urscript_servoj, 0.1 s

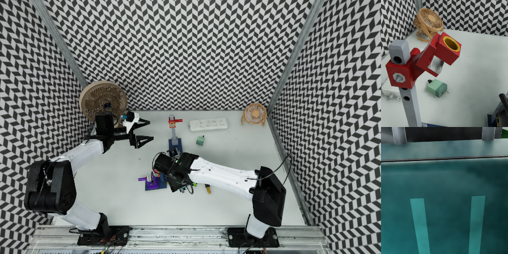R joints 63 95 79 -64 18 37, 197 -26 145, 33 -1 -94, 40 -90 15, 82. L joints -2 92 58 5 67 28, 383 140 244, 30 -93 -18, -95 -31 0, 92. Camera -114 -60 871, 64 1 -77, 1 -100 -1
servoj([1.1050, 1.6663, 1.3768, -1.1117, 0.3182, 0.6470]) # right
rq_move(30) # right
servoj([-0.0302, 1.6078, 1.0087, 0.0842, 1.1763, 0.4921]) # left
rq_move(1) # left

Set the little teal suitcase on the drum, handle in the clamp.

servoj([1.0890, 1.7330, 1.4658, -1.0211, 0.3899, 0.8397]) # right
rq_move(67) # right
rq_move(0) # left
